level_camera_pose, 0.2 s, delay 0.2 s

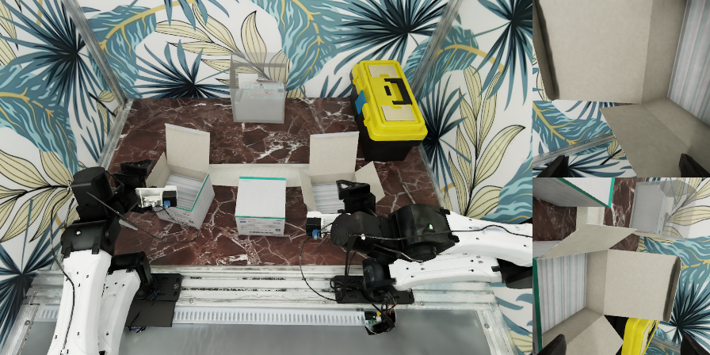R 169 599 347, -23 48 85, -13 -88 46, 80. L -308 634 435, 22 44 87, -9 90 -43, 79. Camera 832, -1 83 56, 100 1 0
R542650337477548585487412546080 L423658359522544587491590457079

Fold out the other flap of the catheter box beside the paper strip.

R542650337478548585486412546080 L415655362520543588491591459080
